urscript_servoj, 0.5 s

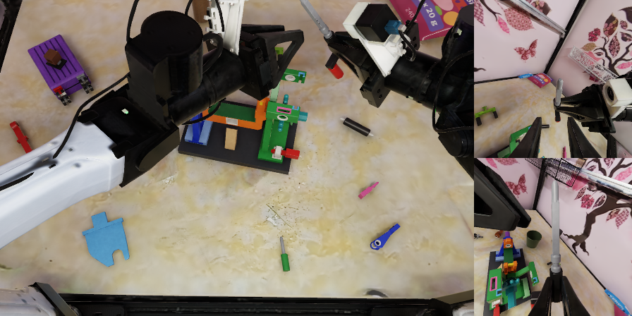R joints 11 75 52 4 -35 -33, 373 -129 269, 65 71 -26, 75 -55 37, 14. L joints -41 88 64 18 11 -26, 352 -44 307, 62 -78 -11, -67 -60 44, 33. Camera -2 12 712, 41 1 -91, 1 -100 -1
servoj([0.1947, 1.3024, 0.9141, 0.0674, -0.6039, -0.5700]) # right
rq_move(215) # right
servoj([-0.7211, 1.5319, 1.1117, 0.3073, 0.1835, -0.4596]) # left
rq_move(164) # left

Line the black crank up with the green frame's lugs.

servoj([0.2131, 1.3176, 0.9190, 0.1417, -0.6207, -0.5742]) # right
rq_move(255) # right
servoj([-0.7269, 1.5469, 1.1405, 0.3637, 0.1431, -0.4701]) # left
rq_move(166) # left
